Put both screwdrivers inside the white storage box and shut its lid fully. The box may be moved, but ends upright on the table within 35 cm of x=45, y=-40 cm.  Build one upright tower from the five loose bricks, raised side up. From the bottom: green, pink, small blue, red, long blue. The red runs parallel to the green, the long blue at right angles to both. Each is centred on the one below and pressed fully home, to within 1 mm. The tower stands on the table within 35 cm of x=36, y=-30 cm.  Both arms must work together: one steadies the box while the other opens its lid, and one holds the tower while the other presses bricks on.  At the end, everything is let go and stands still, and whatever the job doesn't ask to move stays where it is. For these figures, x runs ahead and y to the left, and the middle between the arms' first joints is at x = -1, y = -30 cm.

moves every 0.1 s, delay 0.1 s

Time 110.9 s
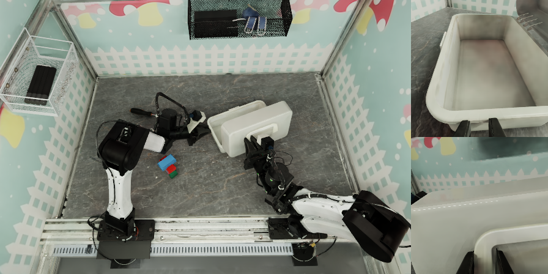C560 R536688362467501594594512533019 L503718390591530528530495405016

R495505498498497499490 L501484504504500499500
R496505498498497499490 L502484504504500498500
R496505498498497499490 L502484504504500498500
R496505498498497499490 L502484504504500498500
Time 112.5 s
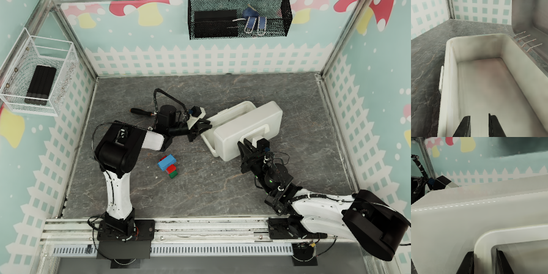C560 R530688359454502589588514545019 L504711392592526529530499405016

R516503508499510498490 L499507499
R515503507499510498490 L500505500
R514503507499510498490 L500505500
R514503507499509498490 L500505500
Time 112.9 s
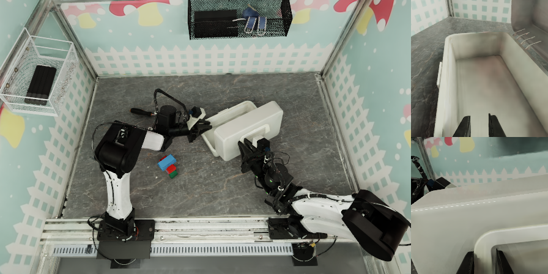C560 R531688359455502589588514545019 L504712391592527529530499405016

R514503506499509498490 L500505500
R513503506499509498490 L499505500
R512503506500508499490 L499505500
R510503505500507499490 L499504500
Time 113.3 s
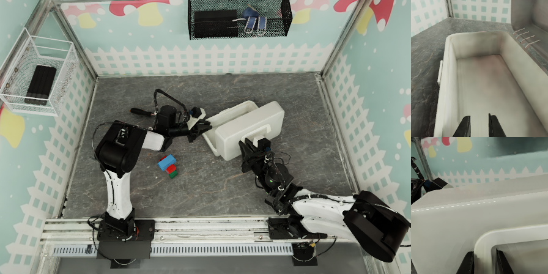C560 R532688360457502590590514542019 L504712391592526528529500404016

R508503504500506499490 L499504500
R506503503500504499490 L499504500
R503503501 L499503500
R501502500 L499502500
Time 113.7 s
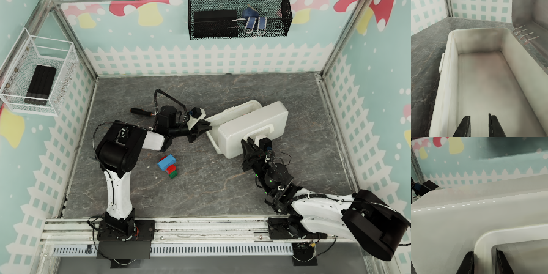C560 R534688361462502592592514538019 L504712391592527528529499404016

R501502500 L499502501
R500502500 L499502500
R500502500 L499502500
R500502500
R500502500
R500502499
R500502499
R500502499
R500502499
R500502499 L500496496497501501500
R500502499 L500490492495502502500
R500502499 L491483487496504502500
R500502499 L483477482499506501500
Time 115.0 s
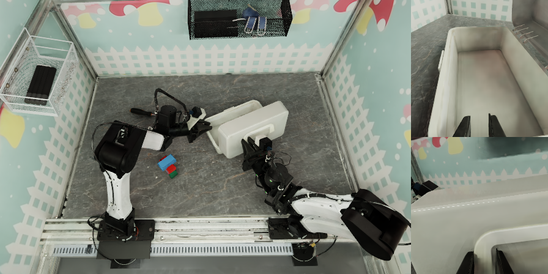C560 R534688361462501593592513537019 L503713390591531526529495405016

R500502499 L472478482502507501500
R498502499 L462479485505507500500
R495502498 L465477491508507499500
R492502497499495499490 L469475499510508501508
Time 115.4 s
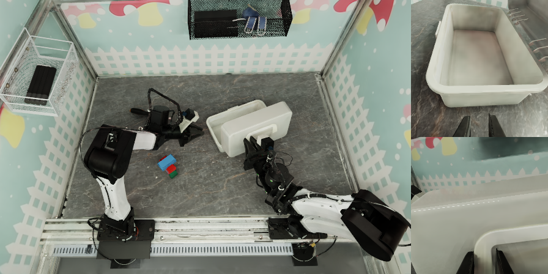C560 R536688362466501594593513533019 L491715385590538522529486405016

R491502496499495499490 L472476506512509503508
R491502496499495499490 L471475514513509505510
R491501497499495500490 L470473520514508505506
R492501497499495500490 L469478520513509506509
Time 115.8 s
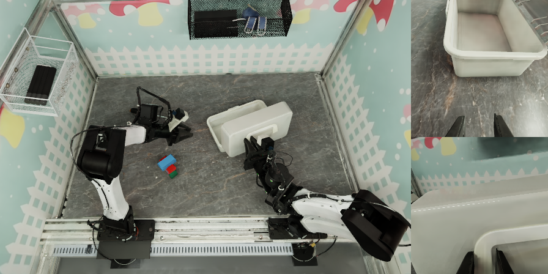C560 R536688362466501594593513533019 L481715388587546519527488404028

R492501497499495500490 L469485517511509508506
R492500497499495500490 L467492516509510509509
R493501497500496500490 L465495516509510510507
R494501498500496500490 L462495518509511511511
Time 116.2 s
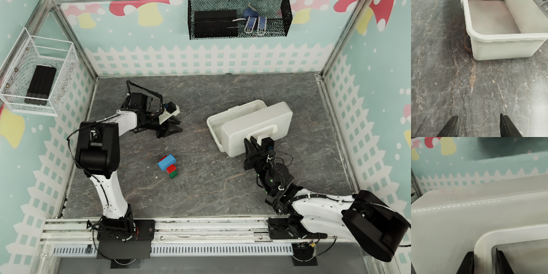C560 R536688362466502594593513533019 L470715393583555514522492403040

R494500498500496500490 L460496518509511512508
R494498498500497501490 L472494513508509509500
R494499498500497500490 L471494512508509509509
R494500498500497500490 L468495515508510510509
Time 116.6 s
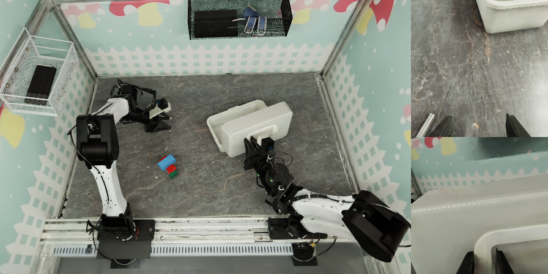C560 R536688362466502594593513533019 L459717397576564509516495401051

R494498498500497501490 L467494520509509509505
R495498498500497501490 L463495523509508509509
R495498498500497501490 L462495521508509510509
R495499498 L465495522508509509505
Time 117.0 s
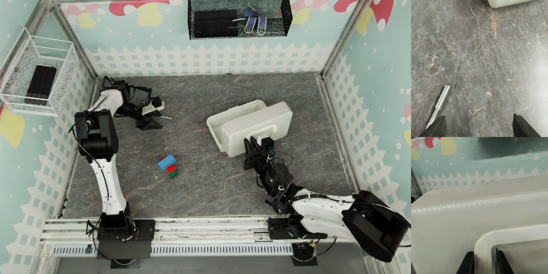C560 R536688361466502594593513534019 L448718403570572505509497400064

R495500499 L463495524509508509509
R496500499 L463496525509507509508
R497500499 L468495523509506508500
R499498499 L472498528512504506505
